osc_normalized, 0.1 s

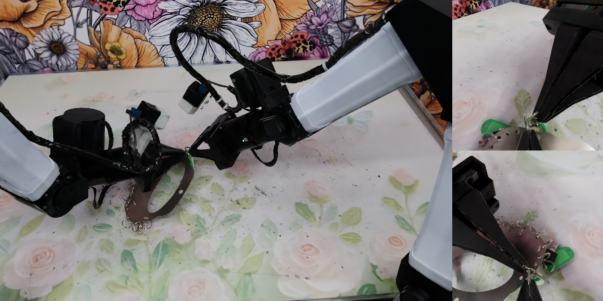R 312 1 69, 26 78 -58, 90 -41 -15, 1. L 310 39 61, 47 -82 -33, -86 -51 4, 2. Camera -137 -39 512, 71 -3 -71, -6 -100 -2

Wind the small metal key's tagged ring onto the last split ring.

[0.007, -0.006, 0.000, 0.000, 0.000, 0.000, 1.00, 0.006, 0.001, 0.012, -0.006, -0.006, -0.004, 1.00]
